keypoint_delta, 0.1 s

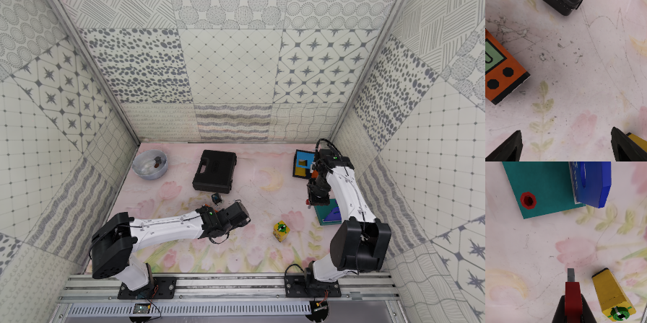R 283 719 375, 0 100 0, -12 0 -99, 11. L -42 787 330, 17 85 50, 89 -35 29, 87. Camera 878, 0 78 63, 100 -1 0

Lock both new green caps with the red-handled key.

R500500500499500489501500511 L512514479522463511526472559
